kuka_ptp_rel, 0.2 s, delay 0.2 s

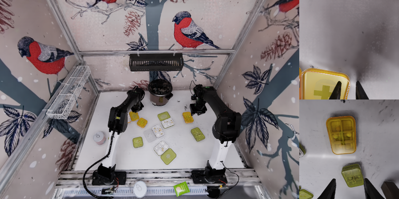R joints 4 115 104 -81 1 0, 379 -283 124, -2 -1 -100, 6 -100 0, 42. L joints -18 143 125 -66 -5 -48, 490 164 17, 14 8 -99, 52 -86 0, 20. Camera -118 50 887, 65 0 -76, -1 -100 -1

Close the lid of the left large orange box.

R: GRIP(41.5)
L: PTP_REL {A1 0.01, A2 -0.02, A3 0.04, A4 -0.07, A5 0.00, A6 0.02}
L: GRIP(20.4)
